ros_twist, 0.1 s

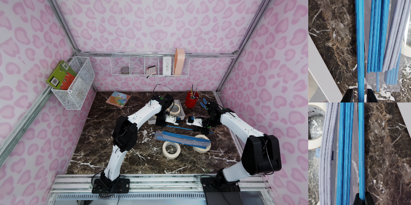R 289 -196 119, 8 49 -87, 98 -17 0, 4. L 326 3 119, -3 -15 -99, -98 19 0, 18. Camera -104 70 871, 64 -1 -77, -1 -100 0

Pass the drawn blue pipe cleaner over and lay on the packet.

right_twist: {linear: {x: -0.030, y: 0.001, z: -0.010}, angular: {x: 0.00, y: 0.00, z: 0.00}}
right_gripper: {position: 0.000}
left_twist: {linear: {x: 0.016, y: 0.103, z: -0.006}, angular: {x: 0.00, y: 0.00, z: 0.00}}
left_gripper: {position: 0.018}
